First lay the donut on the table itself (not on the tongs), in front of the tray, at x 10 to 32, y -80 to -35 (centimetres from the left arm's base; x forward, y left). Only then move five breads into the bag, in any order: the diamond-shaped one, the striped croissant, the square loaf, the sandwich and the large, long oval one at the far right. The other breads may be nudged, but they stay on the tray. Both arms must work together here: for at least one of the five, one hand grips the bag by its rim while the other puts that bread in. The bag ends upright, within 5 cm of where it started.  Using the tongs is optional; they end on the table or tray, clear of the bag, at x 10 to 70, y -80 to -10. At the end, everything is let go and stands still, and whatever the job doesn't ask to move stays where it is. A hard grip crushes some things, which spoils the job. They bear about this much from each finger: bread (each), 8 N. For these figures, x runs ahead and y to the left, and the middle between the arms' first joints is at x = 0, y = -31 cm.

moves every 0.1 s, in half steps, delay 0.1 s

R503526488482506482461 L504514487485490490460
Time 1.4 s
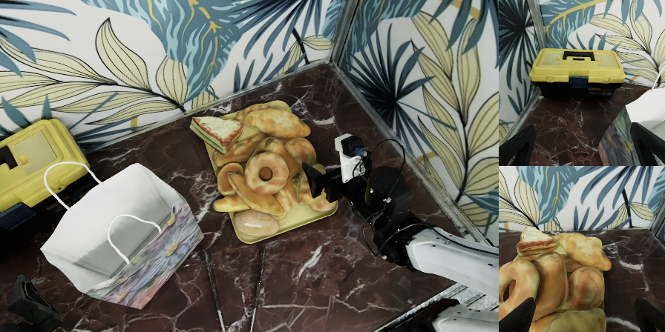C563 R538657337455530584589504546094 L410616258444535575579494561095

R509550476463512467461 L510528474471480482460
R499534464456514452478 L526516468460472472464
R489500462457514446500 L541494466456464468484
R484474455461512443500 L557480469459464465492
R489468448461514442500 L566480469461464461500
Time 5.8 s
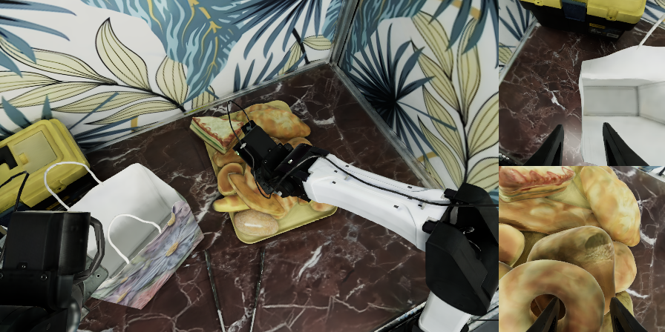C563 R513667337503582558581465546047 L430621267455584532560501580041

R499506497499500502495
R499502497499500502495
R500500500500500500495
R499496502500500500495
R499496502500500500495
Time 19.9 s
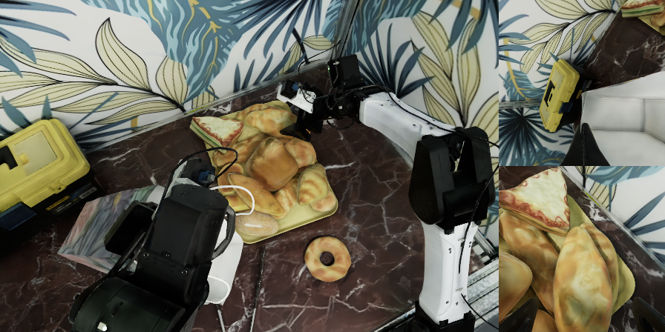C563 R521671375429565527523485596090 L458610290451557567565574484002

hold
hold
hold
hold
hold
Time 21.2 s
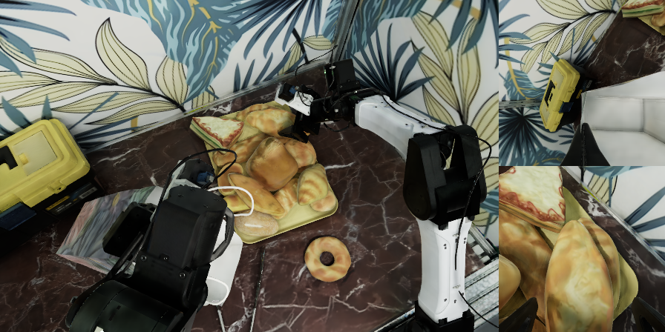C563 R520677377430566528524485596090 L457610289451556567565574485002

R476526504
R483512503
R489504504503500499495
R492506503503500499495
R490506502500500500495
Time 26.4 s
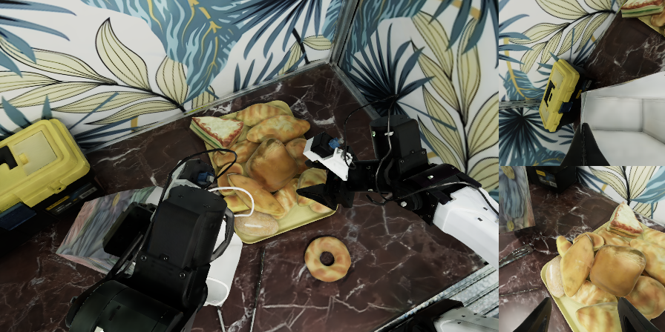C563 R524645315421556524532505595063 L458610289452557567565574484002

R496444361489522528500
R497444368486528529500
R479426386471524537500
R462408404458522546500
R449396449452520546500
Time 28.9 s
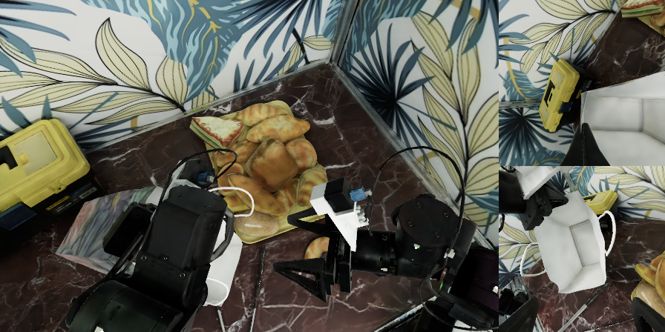C563 R510619281407532517529539588088 L458610289452557567565574484002

R508566590531450457500
R519562595530452461500
R523554600529454467500
R529556602525456470500
R531562601521456470500
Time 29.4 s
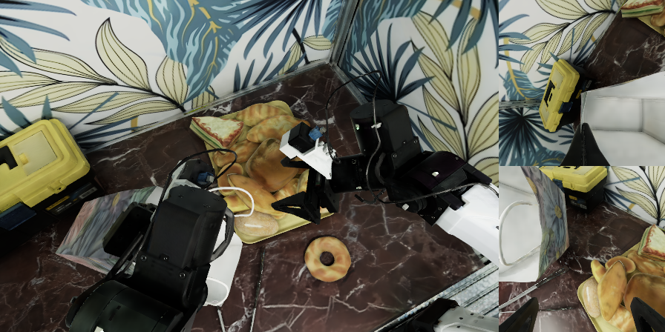C563 R511628307416553510522516596088 L458610289452557567565574484002

R531562601518458471500
R531560601516458472500
R532566600516460472500
R536574601516464472500
R539590599514466471500
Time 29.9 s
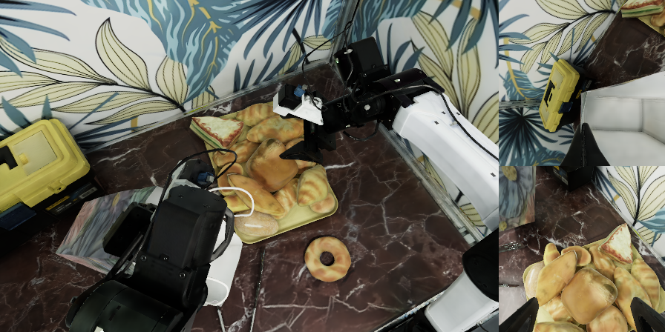C563 R514636340425566506502493600088 L458610289452557567565574484002

R543602596514468471500
R542610598511474472500
R542614598508478475500
R525620576501484480500
R510628554493488483500
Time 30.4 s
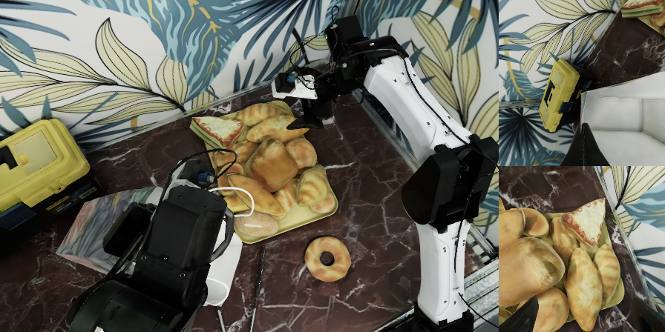C563 R519651367434575510486475596088 L458610289452557567565574484002

R497618512482492487500
R487600489477494491500
R491568473478494494500
R494542471482496496500
R500530473486496498500
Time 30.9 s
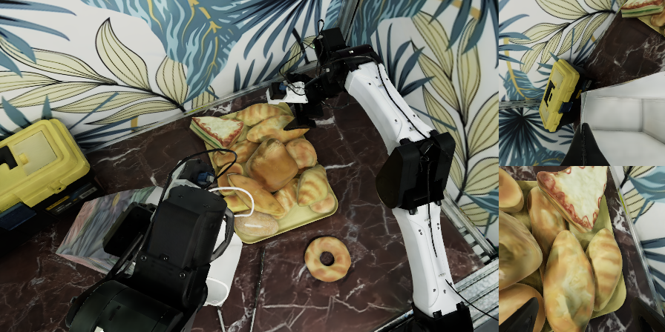C563 R518666375439578508483476596088 L458610289452557567565574484002

R505528476483498499500
R506530474483498499500
R507530472483498499500
R505528476485498499500
R504522478487498500500
R502510487491498500500
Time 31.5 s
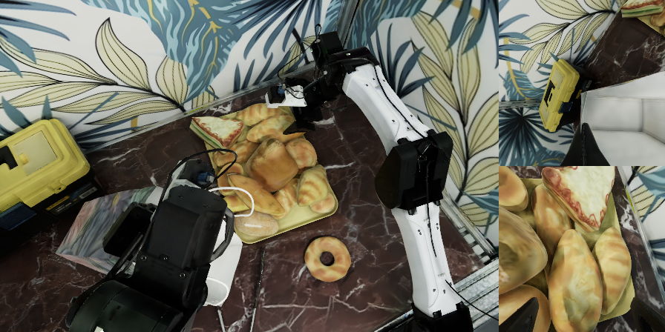C563 R518669373440580505482480596088 L458610289452557567565574484002

R499506493
R499504497
hold
R498492504
R499492506
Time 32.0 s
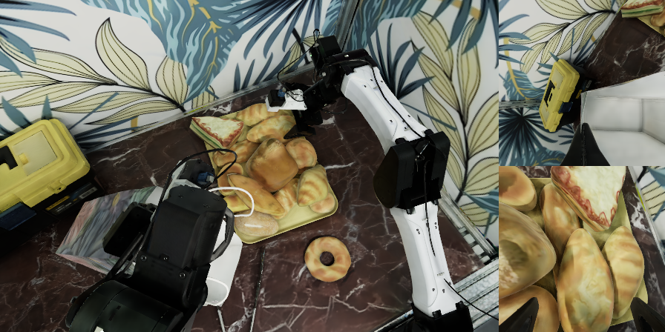C563 R518671371440580501481484597088 L458610289452557567565574484002

R500494504
R501498503
hold
hold
R502510519510508494495
R505520536517516488495
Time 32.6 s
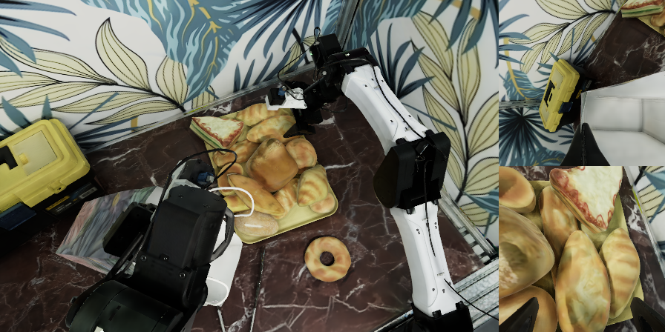C563 R518670371439579502481483597087 L458610289452557567565574484002

R506532529517520484500
R502518523518520482500
R490498515519514487500
R482486514518510491500
R485494508514506493500
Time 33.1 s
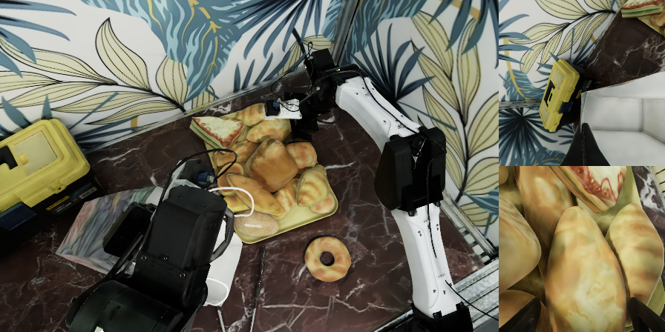C563 R518682373446584507486483597084 L458610289452557567565574484002

R489500508509506495500
R494506504505506494500
R494506499503504495500
R495506496503504495500
R497506496503504495500
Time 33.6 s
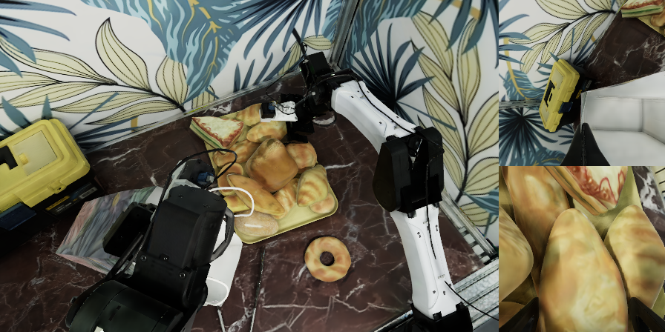C563 R517684373446584510487480597084 L458610289452557567565574484002

R498504495501504494500
R498498495501502494500
R499498493501502494500
R498498495501502494500
R498498495503502495500
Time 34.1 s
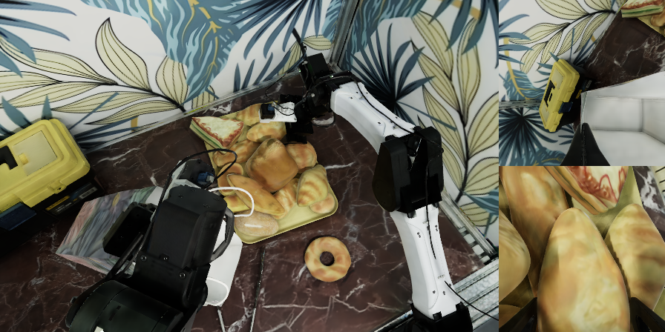C563 R516685374447584511487480597084 L458610289452557567565574484002

R500496496
R500496496
R499496497
R501496498
R501496498
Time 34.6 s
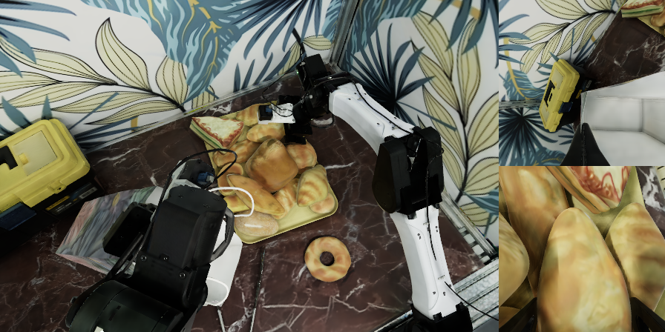C563 R516685374449585512488479597084 L458610289452557567565574484002

R501496498
R501496498
R501496498
R501496498
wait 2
R500498500499500502495
R500498500499500502495
R500498500500500500495
R499496502500500500495
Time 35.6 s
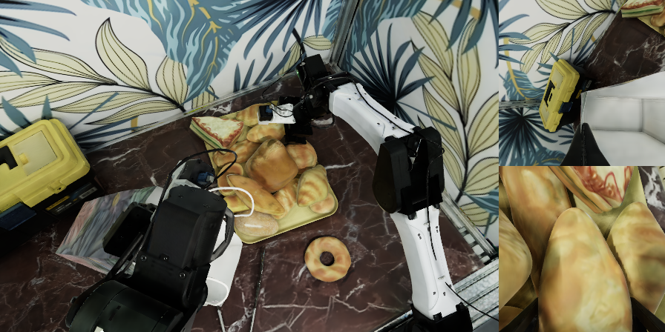C563 R516685373449585511488480597079 L458610289452557567565574484002

R498496504500500500495
R498496504502500501495
R497494505502500501495
R497496507504500502495
R497496507504500502495
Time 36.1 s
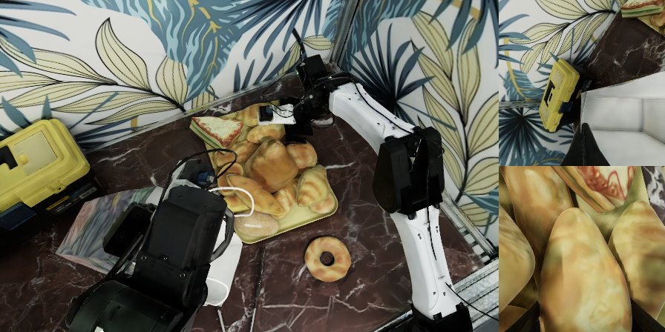C563 R517685372450586511487481597072 L458610289452557567565574484002

R497496507504500502495
R497496505502500501495
R497496505502500501495
R498498504502500501509
hold
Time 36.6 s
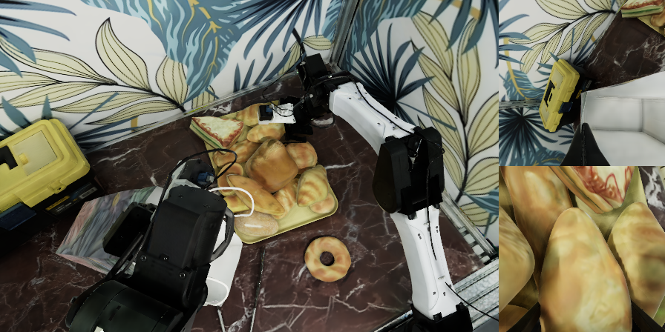C563 R516684373449586511487480597070 L458610289452557567565574484002

hold
hold
hold
hold
R501504498
R501504498
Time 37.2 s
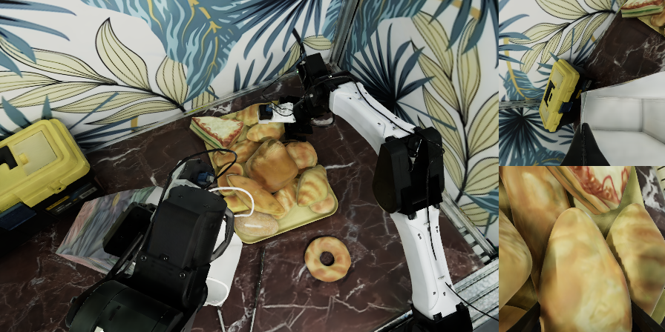C563 R516684373449585512488479597071 L458610289452557567565574484002

R501504498
R501504498
R501504498
R501504498
R501504498
R501504498
R501504498
R501504498
R501504498
R501504498
R501504498
R501504498
R501504498
R501504498
R501504498
R501504498
hold
R504488487492500498500
R509470476487500496500
R502430487494500499500
R494396504503502504500
R483380474499508511500
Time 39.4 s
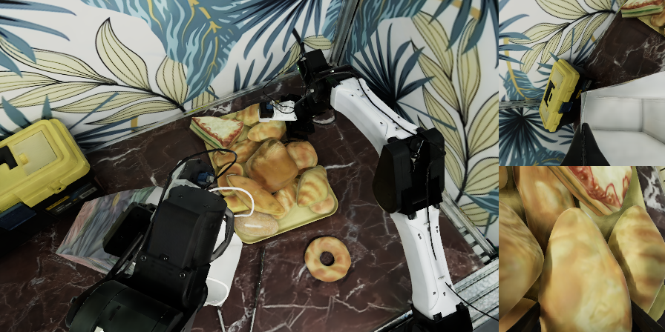C563 R517681371450586508487483598071 L458610289452557567565574484002

R476380435491514514500
R469380390481518516500
R457354377485518522500
R458344376493518528500
R465354374496518531500
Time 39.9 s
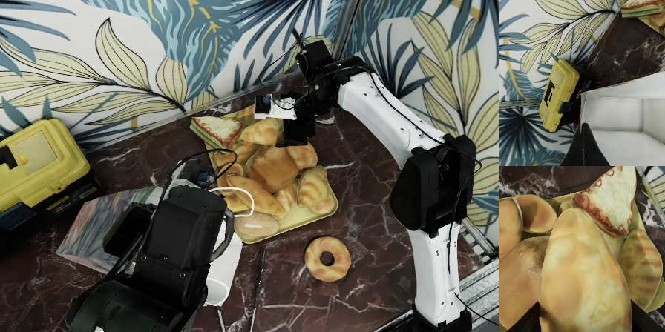C563 R513661355447585505496492600071 L458610289452557567565574484002

R482382372495520533500
R488398372496520536500
R500418369495520538500
R508428368495522538500
R516438366495522538500
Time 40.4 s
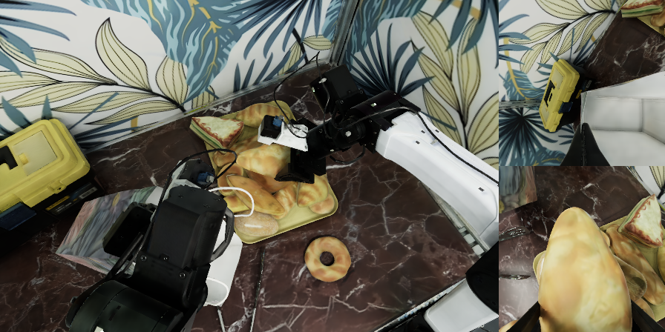C563 R512647328437578504507501600071 L458610289452557567565574484002

R519444363493524539500
R520446365493526539500
R520448370491530538500
R511440385489536541500
R505434401486544544500
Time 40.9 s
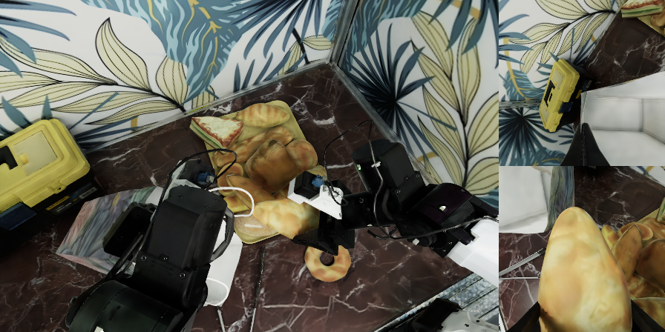C563 R520642291424565507520514597071 L458610289452557567565574484002

R477412436482548551500
R454392467479550559500
R434388499478546556500
R427396514478540551500
R440416518484530539500
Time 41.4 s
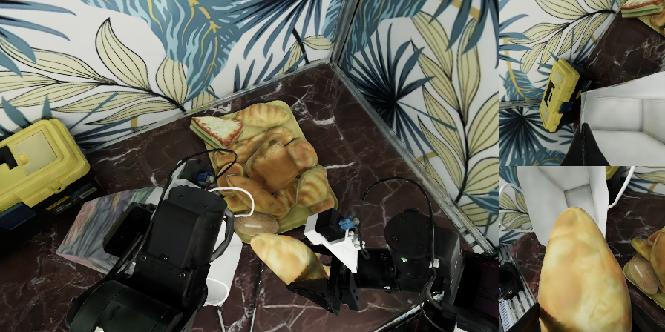C563 R514630272412546512530533589071 L458610289452557567565574484002

R452428512492522530500
R473432516501516525500
R484428519508514526500
R489428523510512525500
R491430523512510521500
